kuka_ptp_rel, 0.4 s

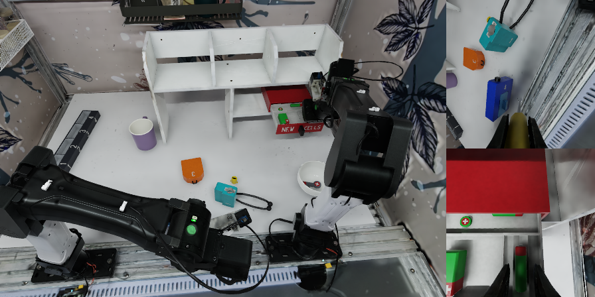R joints -18 83 65 -38 -11 -16, 363 -395 160, 58 1 -81, 2 -100 0, 25. L joints -104 105 86 -75 -32 -34, 13 -33 137, 53 -7 -85, -80 -35 -48, 19. Camera -227 -69 712, 65 -5 -76, -8 -100 -1

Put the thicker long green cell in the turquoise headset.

R: PTP_REL {A1 -0.04, A2 0.12, A3 0.04, A4 0.06, A5 -0.02, A6 -0.03}
R: GRIP(25.6)
L: GRIP(0.0)
